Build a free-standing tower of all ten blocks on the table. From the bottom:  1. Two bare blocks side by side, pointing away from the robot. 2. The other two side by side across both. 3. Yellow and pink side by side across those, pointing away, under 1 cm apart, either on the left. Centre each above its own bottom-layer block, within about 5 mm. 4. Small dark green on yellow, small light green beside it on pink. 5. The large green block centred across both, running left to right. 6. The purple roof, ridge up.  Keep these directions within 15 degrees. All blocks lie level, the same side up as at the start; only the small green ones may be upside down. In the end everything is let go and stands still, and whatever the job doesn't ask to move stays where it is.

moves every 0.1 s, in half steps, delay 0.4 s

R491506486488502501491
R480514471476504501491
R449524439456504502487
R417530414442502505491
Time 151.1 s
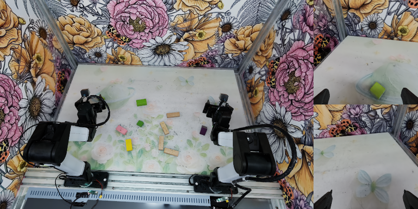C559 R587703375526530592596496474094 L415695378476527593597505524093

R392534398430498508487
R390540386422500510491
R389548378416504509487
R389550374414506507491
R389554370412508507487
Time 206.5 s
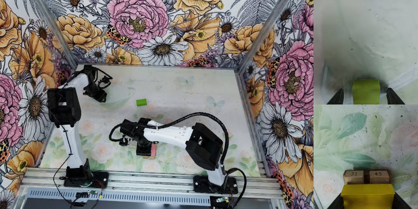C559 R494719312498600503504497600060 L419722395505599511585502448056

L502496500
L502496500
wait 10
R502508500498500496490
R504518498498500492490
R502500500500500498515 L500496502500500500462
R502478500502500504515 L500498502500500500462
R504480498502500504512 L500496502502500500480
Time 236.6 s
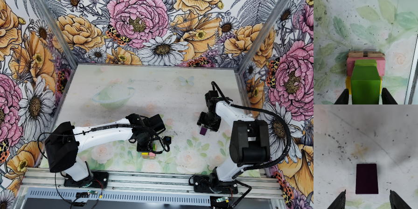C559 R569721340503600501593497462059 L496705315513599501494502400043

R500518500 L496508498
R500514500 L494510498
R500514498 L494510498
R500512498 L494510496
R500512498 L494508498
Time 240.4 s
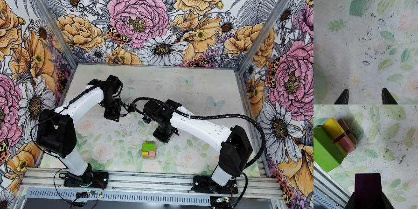C559 R513698317500600503551497586029 L455700353509600500497500400043

R474520497502472502490 L506500502500502494500
R488514501502484502490 L504500502500502494500
R498514500500488500490
R502510500500492498490
R502506500500494500490
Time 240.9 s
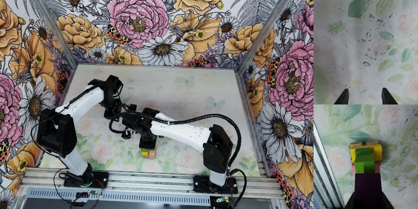C559 R499701311499600503511497599030 L456701353510600500494500400043

hold
hold
hold
hold
hold
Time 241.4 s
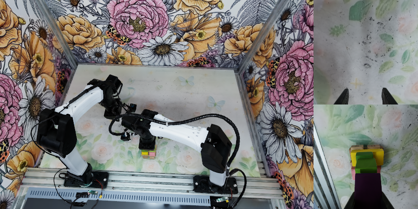C559 R498703312499600503507497600030 L456701353512599500494500400043

hold
hold
hold
hold
hold
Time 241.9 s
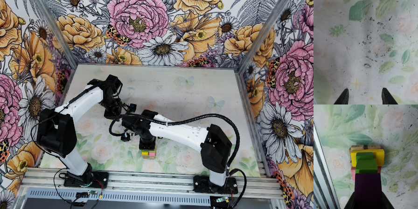C559 R498703312499600503505497600030 L456701353512599500494500400043

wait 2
R500508500500500496490
R502518500498500494490
R500500500500500498515
R500486500502500504515
R500490500502500502512
R500494500
R504476498500500500500
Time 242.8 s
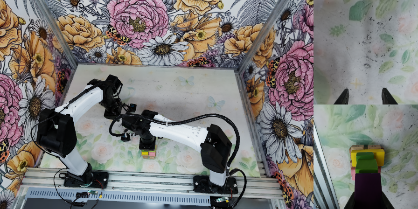C559 R498703312499600503505497600031 L456701353512599500494500400043

R508458496
R512428495
R512406495
R532410492502500504508
R555422489502500504508
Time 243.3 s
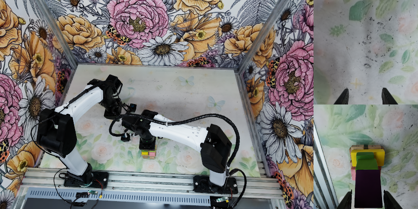C559 R499703311500600503505497600044 L456701353512599500494500400043

R591452479502500500519
R613478478500500498515
R605504478500500496522
R581514485500498498514
R546516493502498500521
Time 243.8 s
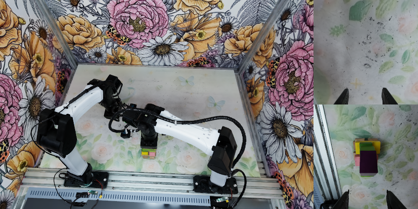C559 R501689311496600505504495600054 L456701353512599500494500400043

R522514499502498500514
R504514506500498498508
R498518508498500496500
R498516506
R500514506
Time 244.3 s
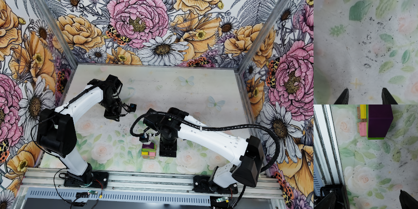C559 R520690306498600503504497600088 L456701353512599500494500400043

R500512504
R502510504
R502510502
R502510502
R500508502
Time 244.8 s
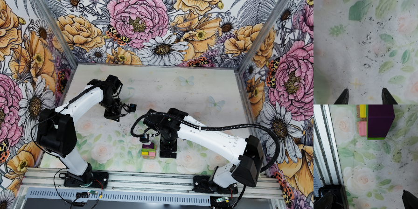C559 R520691306499600503504497600092 L456701353512599499494500400043

R500506502
hold
hold
hold
hold
hold
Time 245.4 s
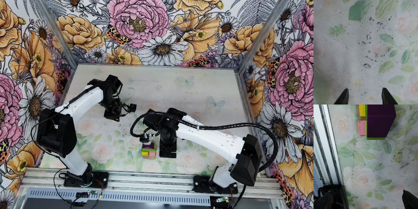C559 R520693307500600502504498600092 L456701353512599499494500400043

hold
hold
hold
hold
hold
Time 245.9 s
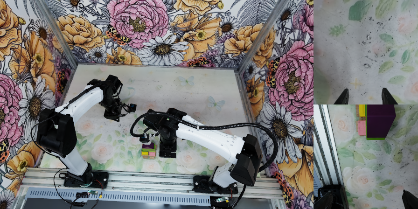C559 R520693307500600502504498600092 L456701353512599499494500400043

hold
hold
hold
hold
hold
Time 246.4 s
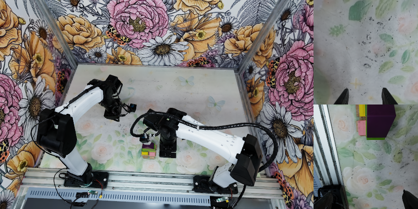C559 R520693307500600502504498600092 L456701353512599499494500400043

done
